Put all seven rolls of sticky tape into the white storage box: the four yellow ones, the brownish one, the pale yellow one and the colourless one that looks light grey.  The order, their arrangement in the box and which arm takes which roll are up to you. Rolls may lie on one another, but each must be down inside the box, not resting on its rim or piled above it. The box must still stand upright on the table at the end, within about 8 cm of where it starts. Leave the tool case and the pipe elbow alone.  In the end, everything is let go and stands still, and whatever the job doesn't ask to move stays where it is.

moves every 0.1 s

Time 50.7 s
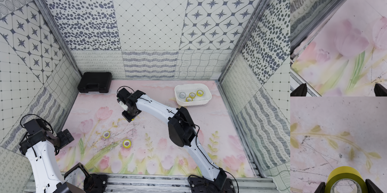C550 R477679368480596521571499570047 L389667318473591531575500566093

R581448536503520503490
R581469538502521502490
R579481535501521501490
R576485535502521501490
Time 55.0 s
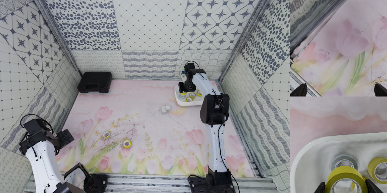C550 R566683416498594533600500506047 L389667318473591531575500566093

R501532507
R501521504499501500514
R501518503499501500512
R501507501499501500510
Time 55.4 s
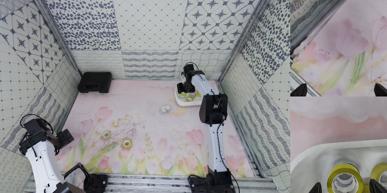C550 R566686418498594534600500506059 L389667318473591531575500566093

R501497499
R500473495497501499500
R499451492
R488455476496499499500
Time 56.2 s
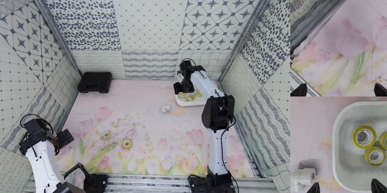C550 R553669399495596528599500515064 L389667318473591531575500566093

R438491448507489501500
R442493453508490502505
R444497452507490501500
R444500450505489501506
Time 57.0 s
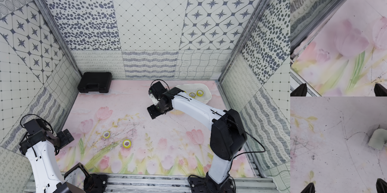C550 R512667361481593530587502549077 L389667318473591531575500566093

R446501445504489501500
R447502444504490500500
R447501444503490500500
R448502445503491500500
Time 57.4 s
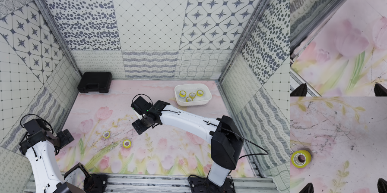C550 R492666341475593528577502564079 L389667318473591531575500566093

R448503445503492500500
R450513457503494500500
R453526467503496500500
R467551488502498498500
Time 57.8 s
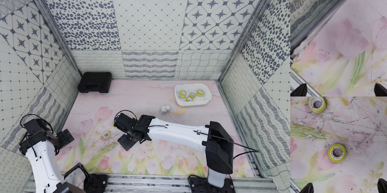C550 R476669326470592526568502573079 L389667318473591531575500566093

R476567502503498498500
R483570510
R487568511
R488549511
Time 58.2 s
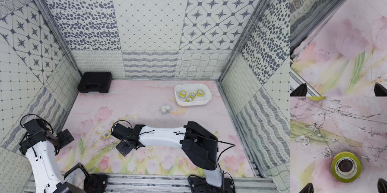C550 R471688326471592525567501575079 L389667318473591531575500566093

R490534511503501501500
R495521509503501501500
R499516506
R503516503
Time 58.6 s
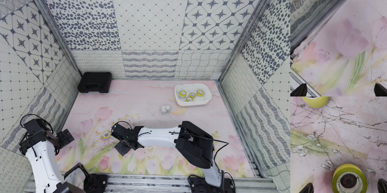C550 R468690328467591527567502575079 L389667318473591531575500566093

R504517502501501497500
R505517501500501496500
R506517501500501496500
R506516501500501496500
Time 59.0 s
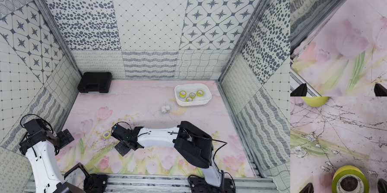C550 R468693328468591527567501574079 L389667318473591531575500566093

R505511501500501497500
R502504502
hold
hold
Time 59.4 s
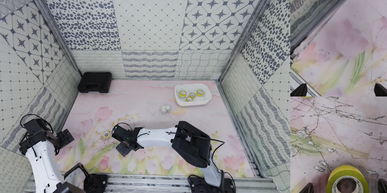C550 R469695328470592527567500574079 L389667318473591531575500566093

hold
hold
hold
R499499500500500500460
R499499500500500500460
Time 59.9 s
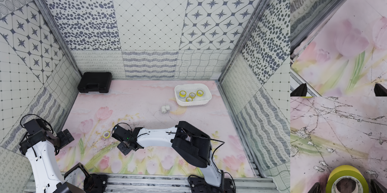C550 R469695328471592527567499574054 L389667318473591531575500566093

R499499500500500500467
R499499500500500500482
R499499500500500500482
R499499500500500500482
R499489500
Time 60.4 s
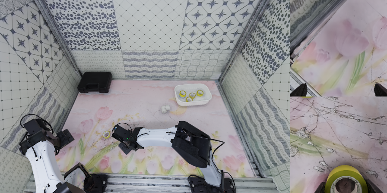C550 R469695328471592527567499574047 L389667318473591531575500566093

R499478500
R506455505500501501490
R514435509501503501490
R534428523501507501490
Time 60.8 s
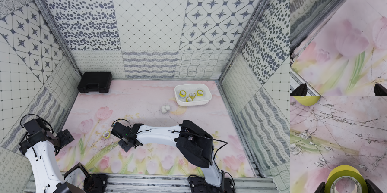C550 R471686330473592527569499573047 L389667318473591531575500566093

R549427534501509502490
R565446542501511501490
R572465543500511500490
R574484539498510499490
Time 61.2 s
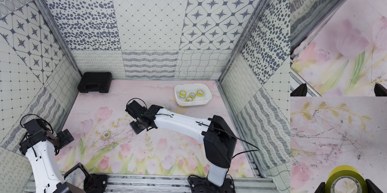C550 R491669347475590535580499560047 L389667318473591531575500566093

R573494535497509499490
R569496536498510500490
R566494537499510501490
R564492537500510502490
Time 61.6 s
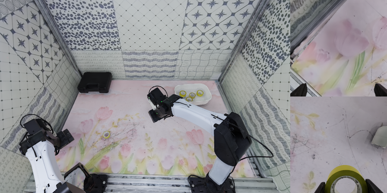C550 R516669362484592537589497545047 L389667318473591531575500566093

R564492538500510503490
R563493538500510503490
R562492539500510503490
R559492542501509503490
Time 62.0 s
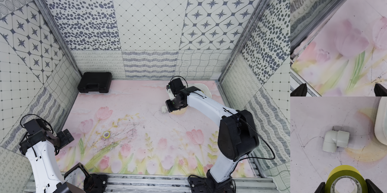C550 R541668376492592539596497528047 L389667318473591531575500566093

R557494545501509503490
R557499545500508503490
R557501544499508503490
R556500544499507503490
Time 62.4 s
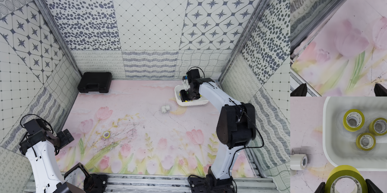C550 R567669394499591541599497511047 L389667318473591531575500566093

R555500543499506503490
R545500536499503503490
R537501529499501503490
R521501517498499503490
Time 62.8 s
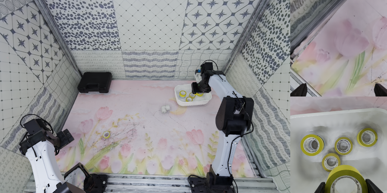C550 R584669405502591542600497503047 L389667318473591531575500566093

R511501510498498503490
R500500503499497503490
R495500499499496504490
R492499498499496504490
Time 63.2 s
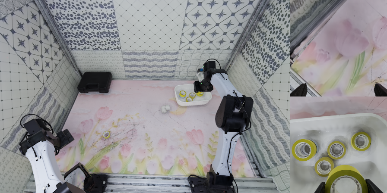C550 R587670407502591541600497503047 L389667318473591531575500566093

R492499499500497503490
R493498500500497503490
R493498500500498503490
R494498500500498503490
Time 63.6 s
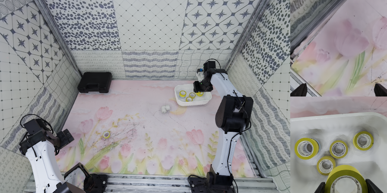C550 R586669407500592540600498504047 L389667318473591531575500566093

R496499500
R497500500
hold
hold
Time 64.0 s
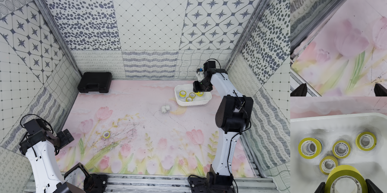C550 R585669407498591540600500506047 L389667318473591531575500566093

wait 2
R500509505
R499519510
R498537519
R498550526
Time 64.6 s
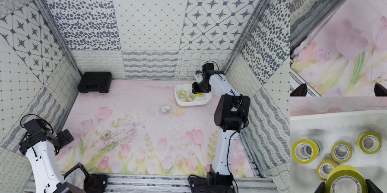C550 R585677409497592538600501506047 L389667318473591531575500566093

R498546527
R497536525504500499490
R497515520505500499490
R497501517506500499490
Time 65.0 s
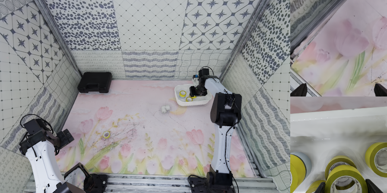C550 R585689414497593538600500506047 L389667318473591531575500566093

R497502510504500499514
R497503506503500499512
R497491503502500499510
R497480499
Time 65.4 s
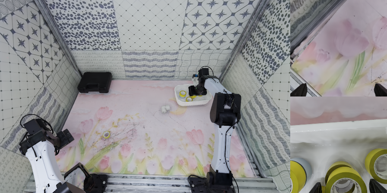C550 R585689416498592540600500506058 L389667318473591531575500566093

R496460492
R496441485
R478435470502498500500
R461431459504496500500
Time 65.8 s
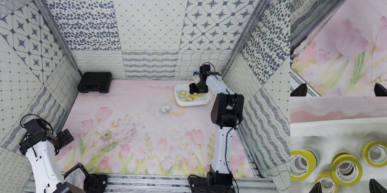C550 R581675410496592539600501508058 L389667318473591531575500566093

R440446451504493500505
R428467449503491500505
R426488452502491500506
R430497456503491500500
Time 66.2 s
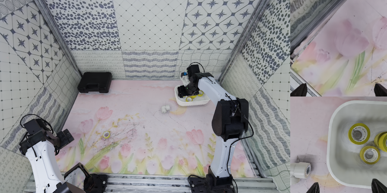C550 R557669396489592538597502522065 L389667318473591531575500566093

R433495460505491501505
R433489462508491502500
R432484464509490502505
R431484464509489502500
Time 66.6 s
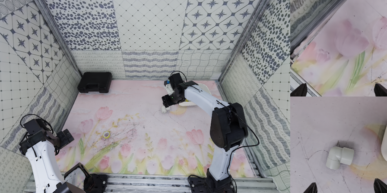C550 R532670382482591537592503538071 L389667318473591531575500566093

R431486464509488503505
R432489462508488503500
R433490462507488503505
R432489463508488503500
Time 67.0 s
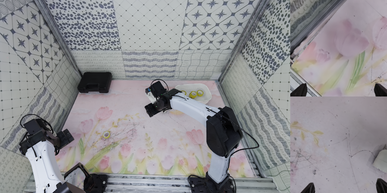C550 R506669369472589536583503556077 L389667318473591531575500566093

R432490463507489503500
R431491465507489503500
R429493467507489503500
R428496468506489503500
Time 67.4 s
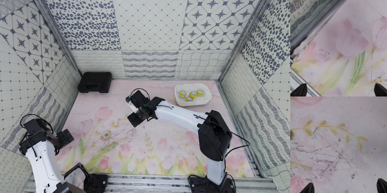C550 R481667355463587533571503571077 L389667318473591531575500566093

R429498467506490503500
R428497467505491503500
R429508470505492502500
R431519474504493502500
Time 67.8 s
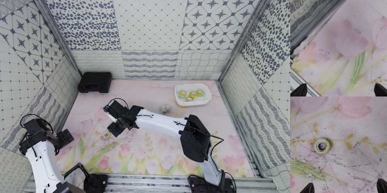C550 R455668344455584530558502581077 L389667318473591531575500566093

R444542485504494500500
R453557495503496500500
R466557506504498501500
R473549512504500502500
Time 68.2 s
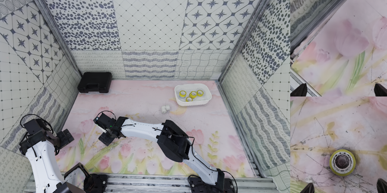C550 R442689340457586526553501585077 L389667318473591531575500566093

R480528511505501504500
R482511511505501506500
R486498509505501506500
R490496507504501504500
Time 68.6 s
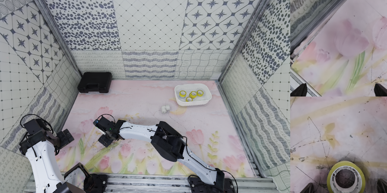C550 R438695342454585527553501585077 L389667318473591531575500566093

R494498506503501502500
R496499505503501502500
R497500504503501501500
R498500504503501501500
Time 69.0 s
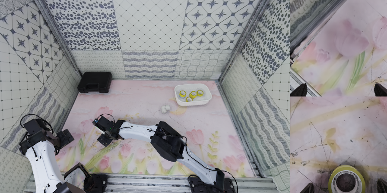C550 R437694343453584528553501585077 L389667318473591531575500566093

R499501503
R500502503
R501503501
R502503500
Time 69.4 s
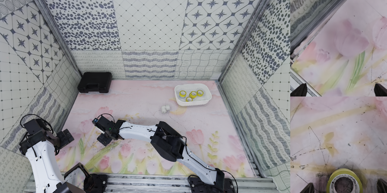C550 R436694344452583530553500585077 L389667318473591531575500566093

R502504499
R502504498
R502504498
R502504498
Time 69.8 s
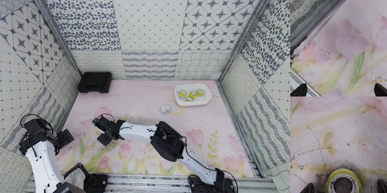C550 R437694344453583531554499584077 L389667318473591531575500566093

R501502498
hold
hold
hold
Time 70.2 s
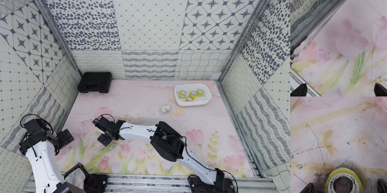C550 R437695344453583531554499584077 L389667318473591531575500566093

R500500499499500500460
R500500499499500500460
R500500499499500500469
R500500499499500500486
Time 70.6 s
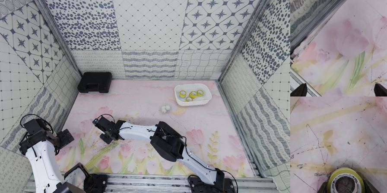C550 R437695344453583530554499584042 L389667318473591531575500566093

R500500499499500500487
R500500499499500500487
hold
R502490498
R504480497
R518461494500504500490
R533442490500507500490
R553429495500513501490
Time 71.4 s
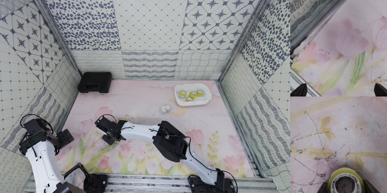C550 R444692340458586529555499583042 L389667318473591531575500566093

R560418506503519504490
R568426523504525506490
R574443534504529505490
R581463546503534503490
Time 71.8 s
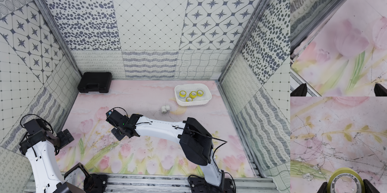C550 R464673342463585538571500570041 L389667318473591531575500566093

R583475550503536501490
R582480550503537501490
R580480550504537502490
R580480551505538503490
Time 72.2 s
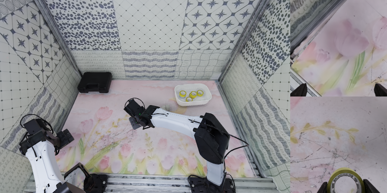C550 R489672356480586548591498541041 L389667318473591531575500566093

R580481551505539503490
R581482550505540502490
R581482549505541502490
R582482547506541501490
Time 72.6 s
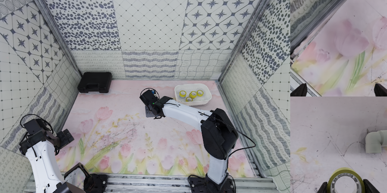C550 R514672371500586552600498503041 L389667318473591531575500566093

R581481547506540500490
R580481549506539500490
R579484550506539500490
R581492547504538498490
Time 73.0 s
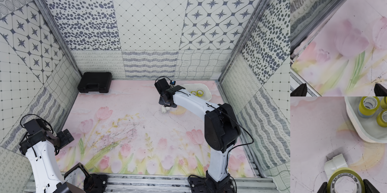C550 R538669386520584550593500464041 L389667318473591531575500566093

R581495544502536498490
R581494543502534497490
R581493541502532497490
R580493539502529497490
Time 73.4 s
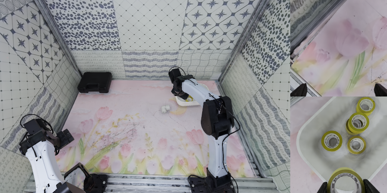C550 R562671401535584541576500435041 L389667318473591531575500566093

R578495536501527497490
R569495529500522496490
R560496523499517496490
R544496511498512496490
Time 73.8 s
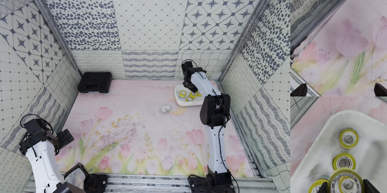C550 R583672413543584534560501420041 L389667318473591531575500566093

R532494505498508496490
R519493498499505496490
R513492497500504496490
R511492496500503496490
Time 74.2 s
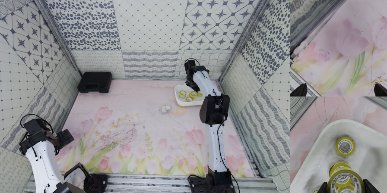C550 R586673414544584531557500418041 L389667318473591531575500566093

R511491497500503496490
R511491498501503496490
R511491498501503497490
R508492499501503497490
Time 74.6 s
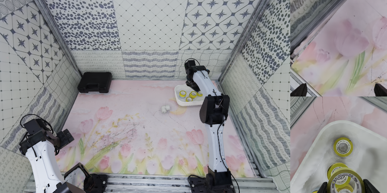C550 R587672413546584530557498418041 L389667318473591531575500566093

R506493499501502498490
R505494500
R504498500
R502499500
